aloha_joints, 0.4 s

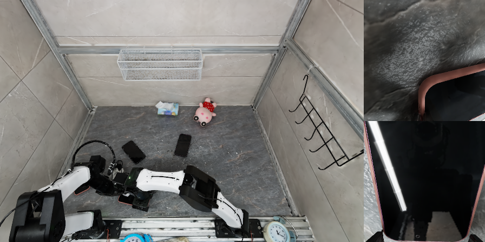R joints 75 128 102 -65 0 -3, 117 102 27, -1 -3 -100, 98 -22 0, 72. L joints 3 74 31 -53 24 17, 148 246 19, -8 -41 -91, -19 -89 42, 6. Camera -117 -57 888, 64 -1 -77, -1 -100 0
[0.059, 1.289, 0.540, -0.925, 0.422, 0.293, 0.06, 1.300, 2.239, 1.772, -1.137, 0.008, -0.059, 0.78]

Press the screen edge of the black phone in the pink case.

[0.035, 1.327, 0.484, -0.827, 0.372, 0.288, 0.05, 1.299, 2.235, 1.759, -1.117, 0.004, -0.059, 0.79]
